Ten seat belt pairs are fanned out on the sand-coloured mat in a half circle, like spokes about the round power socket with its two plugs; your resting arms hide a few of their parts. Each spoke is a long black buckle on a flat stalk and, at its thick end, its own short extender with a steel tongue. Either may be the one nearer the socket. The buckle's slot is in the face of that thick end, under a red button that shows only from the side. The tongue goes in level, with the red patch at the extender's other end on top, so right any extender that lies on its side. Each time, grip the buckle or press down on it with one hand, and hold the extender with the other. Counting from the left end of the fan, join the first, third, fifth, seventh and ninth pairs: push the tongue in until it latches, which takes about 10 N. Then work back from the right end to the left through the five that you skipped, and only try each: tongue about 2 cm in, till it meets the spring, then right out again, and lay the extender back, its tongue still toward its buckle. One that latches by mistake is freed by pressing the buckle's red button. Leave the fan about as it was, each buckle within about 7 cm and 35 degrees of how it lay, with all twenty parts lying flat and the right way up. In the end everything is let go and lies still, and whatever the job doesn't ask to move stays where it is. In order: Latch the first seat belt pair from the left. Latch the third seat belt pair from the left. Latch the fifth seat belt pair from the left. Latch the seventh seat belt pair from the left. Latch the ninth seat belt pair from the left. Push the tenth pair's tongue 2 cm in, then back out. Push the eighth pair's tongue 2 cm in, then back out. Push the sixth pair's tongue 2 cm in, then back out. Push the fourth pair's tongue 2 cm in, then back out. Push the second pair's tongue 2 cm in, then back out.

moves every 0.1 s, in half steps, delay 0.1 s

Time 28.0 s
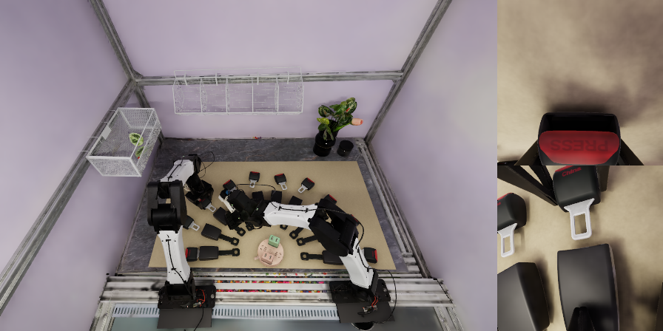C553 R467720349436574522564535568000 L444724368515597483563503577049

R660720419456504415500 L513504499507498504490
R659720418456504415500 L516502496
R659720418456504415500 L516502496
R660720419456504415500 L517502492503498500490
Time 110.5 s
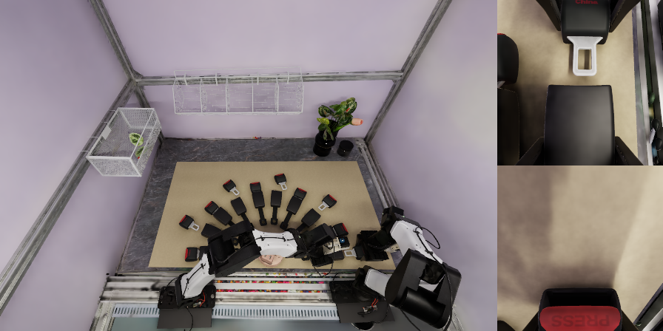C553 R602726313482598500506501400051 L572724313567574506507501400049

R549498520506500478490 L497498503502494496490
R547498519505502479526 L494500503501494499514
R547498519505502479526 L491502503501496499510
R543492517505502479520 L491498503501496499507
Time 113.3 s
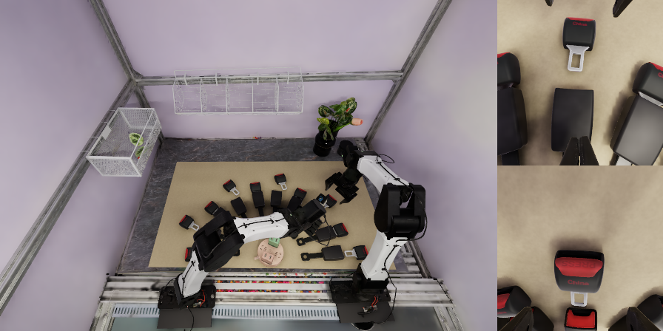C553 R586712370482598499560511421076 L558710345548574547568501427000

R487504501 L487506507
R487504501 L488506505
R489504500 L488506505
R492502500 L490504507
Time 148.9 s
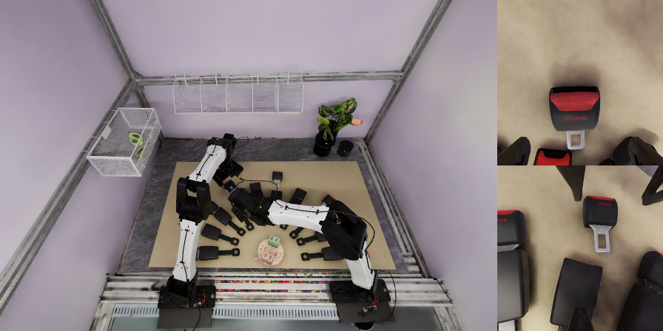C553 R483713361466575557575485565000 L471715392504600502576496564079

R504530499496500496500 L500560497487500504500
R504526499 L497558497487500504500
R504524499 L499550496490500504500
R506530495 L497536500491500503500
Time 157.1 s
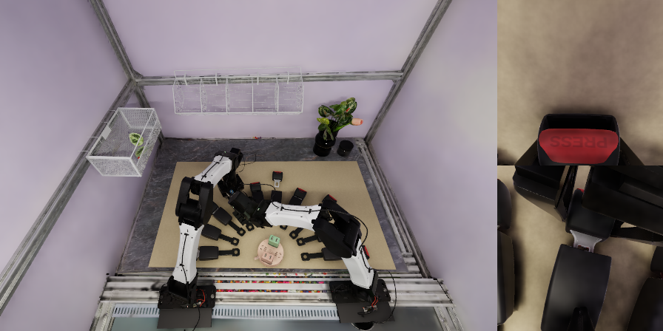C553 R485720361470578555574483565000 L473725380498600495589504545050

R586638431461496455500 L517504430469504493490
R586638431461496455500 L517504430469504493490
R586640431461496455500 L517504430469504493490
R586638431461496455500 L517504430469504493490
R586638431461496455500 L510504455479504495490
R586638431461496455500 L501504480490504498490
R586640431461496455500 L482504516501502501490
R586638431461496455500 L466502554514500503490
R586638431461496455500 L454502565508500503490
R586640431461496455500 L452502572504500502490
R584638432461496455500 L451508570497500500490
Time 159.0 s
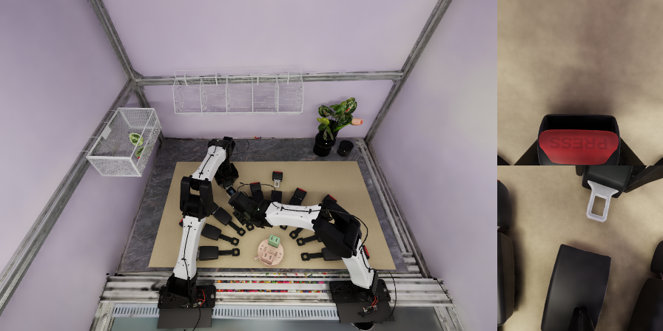C553 R485720361469578555574483565000 L467722393500600495590502544050

R490420501508498514500 L488528511497500500526
R479402489511486517500 L488502511503500500520
R467384479511476520500 L488478511509500497500
R442402447511452517500 L490444512517498498500
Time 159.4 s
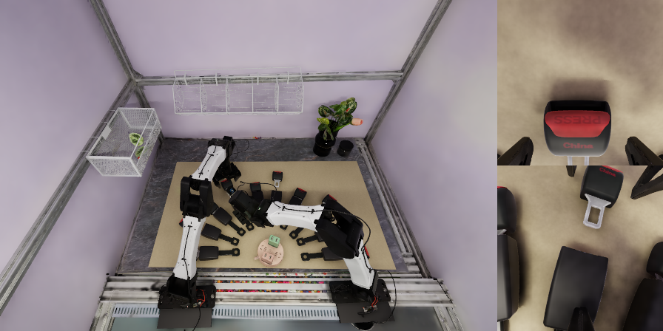C553 R484714361465576555573485567000 L467721394500600495590502544075

R424430421510432510500 L490410515526498495500
R404456388508412506500 L483406514531492493500
R391464369508400506500 L474426508531486493500
R395462379508408509500 L447466473523474492500
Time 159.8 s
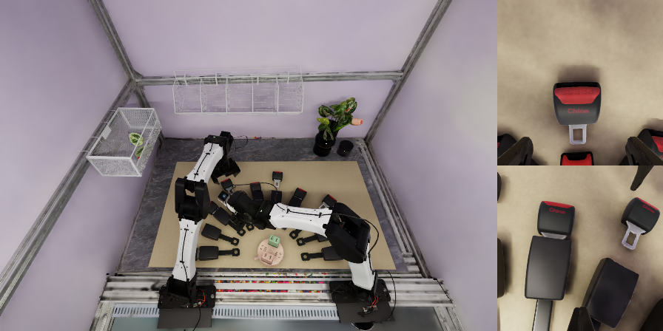C553 R472710345446576537540485590000 L465708391503600506589494546075

R405460395510418510500 L428492447517464492500
R423458429508442512500 L407502415514456492500
R439462455508462512500 L397492402517452492500
R460470477504480510500 L393488391520452492500
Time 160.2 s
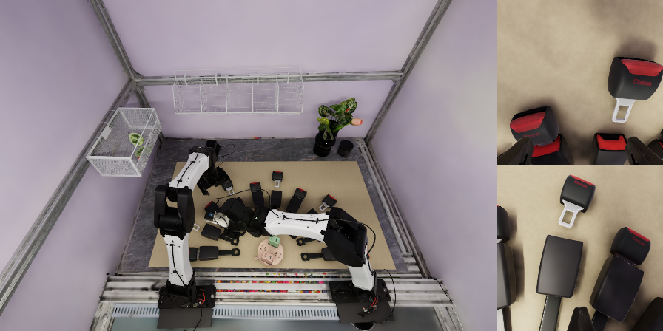C553 R464708335437575523516484597000 L453709373503600505579494561075

R472472488503490509500 L394490386519452494500
R476472492503492509500 L399496389516454493500
R479472492503494509500 L403502393513458496500
R479472492503494509500 L425506422510466496500
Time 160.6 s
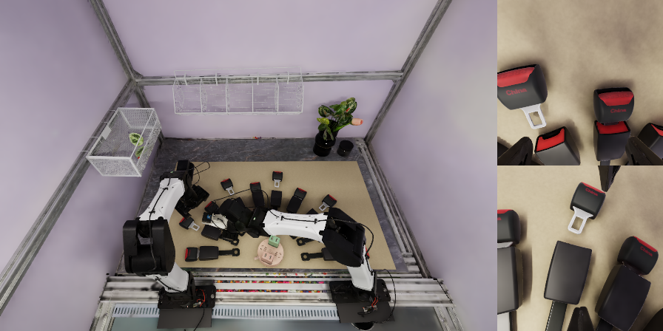C553 R463709334437574521514484598000 L436706350504599512561488578075

R478474494503494509500 L440508444509474497500
R478484494501494507500 L464516485503484497500
R478494494501496504500 L476526506499492499500
R480510494 L486532524493498498500
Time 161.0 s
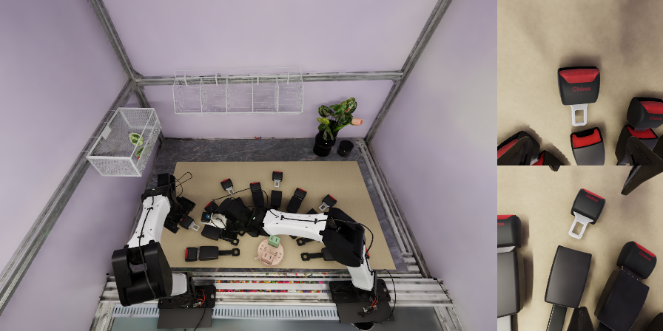C553 R462707334435573521513484598000 L428707342503599514551487585075

R485520495500498500500 L486538529490498498500
R485514498 L488530531493498498500
R484504501501498501500 L486518532
R484492501 L489508527
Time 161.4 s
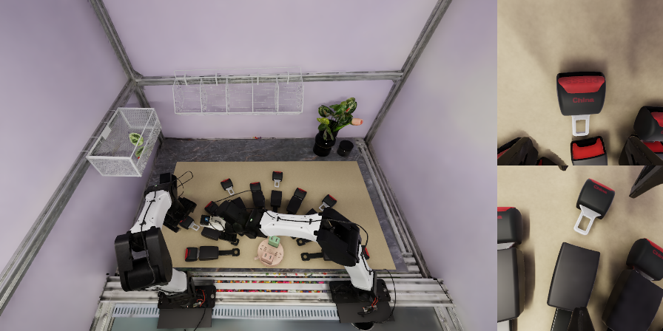C553 R461713334438576519512485598000 L428712344505600507551492586075

R486486499503498506500 L488506522
R490488498 L488504519
R490490498 L489504518
R490490498 L489504518
R490490498 L489504518
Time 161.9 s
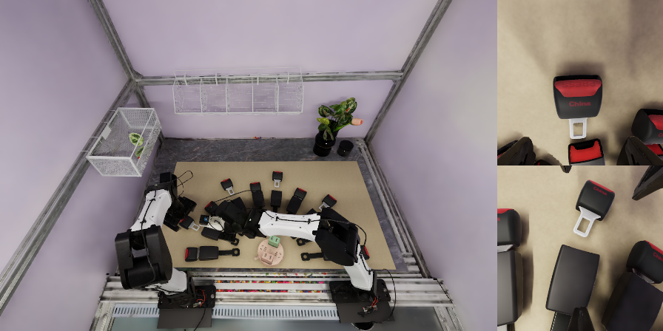C553 R461712334437575520512484598000 L428712345505600507551491586075

R490490498 L492504515
R492490500 L495502510
R494492500 L497502506
R496494501
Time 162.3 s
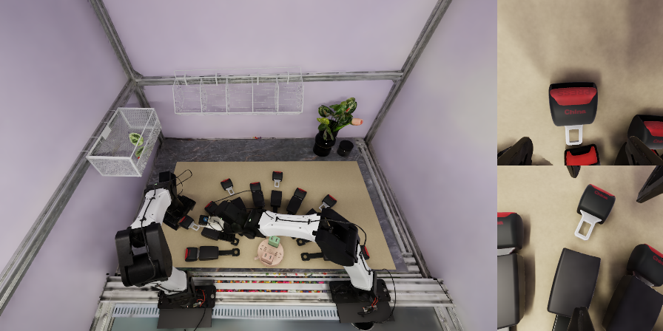C553 R460711334436574519511484598000 L427712346504599509550490586075

hold
hold
hold
hold
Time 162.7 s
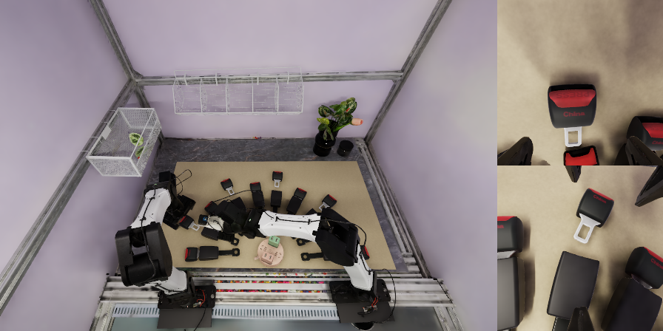C553 R459711334435574520511484598000 L427713347504600509551490586075

hold
R501504499
R503506497499500496500 L499502499497502500500
R499514499497500494500 L496508498
R494522500496500490500 L496514498493502498500
R494532500496500490500 L496526496489502497500
R499538499495500488500 L497536497486502497500
R506538497496500490500 L499542496483500497500
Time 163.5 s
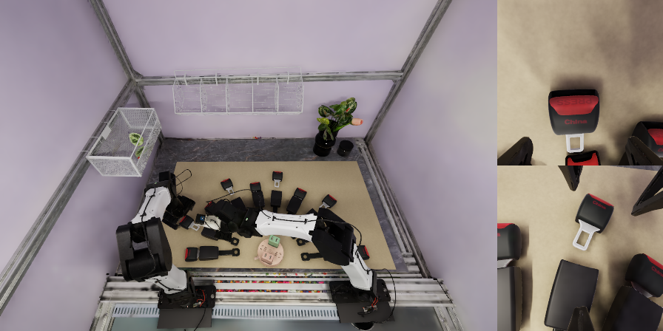C553 R457712334436575519511484598000 L426716347505600504551494586075

R506532497497500494500 L500544497483500497500
R506528497 L500538497486500497500
R506528497 L501534499486500497500
R510534496497500494500 L501524499490500498500
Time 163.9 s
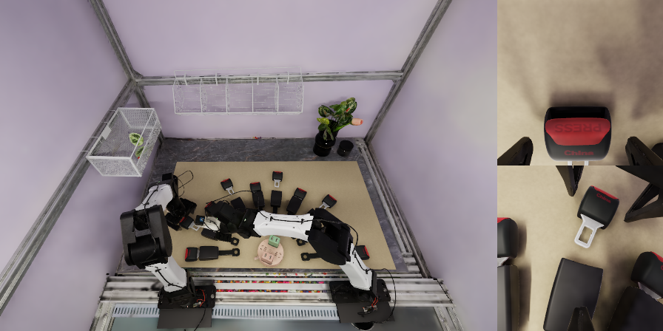C553 R456714335437575519511484598000 L426723347508600495551500586075

R514540495497500491500 L501518499493500498500
R522550491495500486500 L503508494
R530558488492500483500 L504504496
R536564486492500480500 L504502496
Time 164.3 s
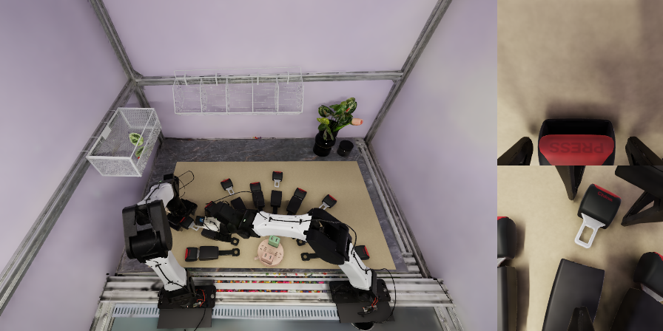C553 R456717334438576519510484598000 L426725347508599493551502586075

R540564484491500478500 L503502494
R536556486494502481500 L503502494
R530546488493502484500 L504502496
R526540490496502487500 L503502494
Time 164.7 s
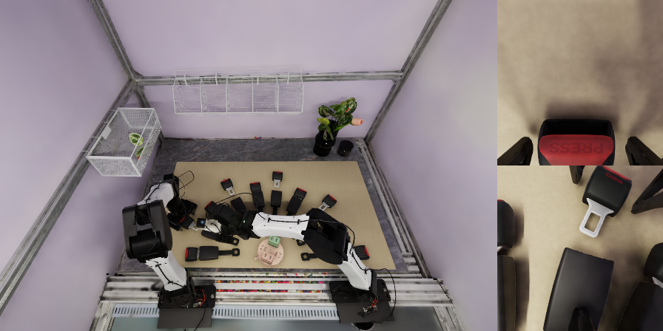C553 R458720334440578517510486598000 L426725347508599493551502586075

R524536491495502488500 L503502494
R523534492495502488500 L503502494
R523534492495502488500 L503502494
R523534492495500488500 L503502494
R523534492495500488500 L502502496
R523534492495500488500 L502502496
R523534492495500488500 L502502496
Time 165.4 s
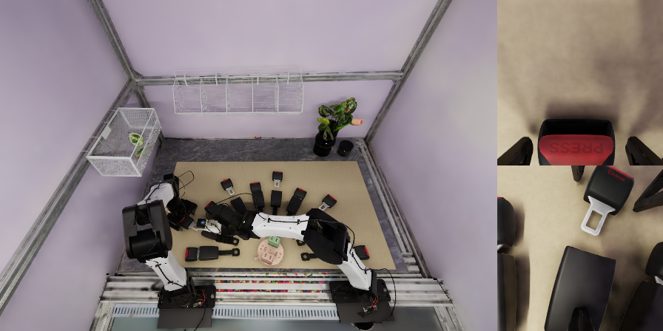C553 R458720334440578517510485598000 L426725347508599493551502586075

R523534492496500487500 L502502496
R523534492495500488500 L502502496
R523534492495502488500 L502502496
R523534492495502488500 L502502496
R523534492496500487500
R523534492496500487500
R523532492496500487500
R523534492495502488500
R523534492495502488500
R523534492496502487500
R527538491495500486500 L500500500500500500460
